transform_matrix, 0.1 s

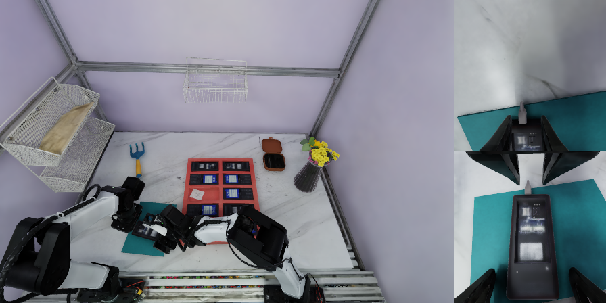R 188 183 23, 14 67 -72, 98 -22 -1, 81. L 217 309 36, 4 21 -98, 98 -22 0, 32. Camera -98 -54 862, 65 0 -76, 3 -100 3
right matrix: 0.164 0.976 0.144 0.188 0.706 -0.218 0.674 0.183 0.689 -0.009 -0.724 0.023; gripper: 0.081
left matrix: 0.213 0.976 0.045 0.217 0.953 -0.218 0.212 0.309 0.216 -0.003 -0.976 0.036; gripper: 0.032

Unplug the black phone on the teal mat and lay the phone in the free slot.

right matrix: 0.163 0.976 0.147 0.188 0.701 -0.220 0.678 0.184 0.694 -0.008 -0.720 0.022; gripper: 0.080
left matrix: 0.197 0.979 0.045 0.212 0.945 -0.202 0.256 0.312 0.260 -0.008 -0.966 0.023
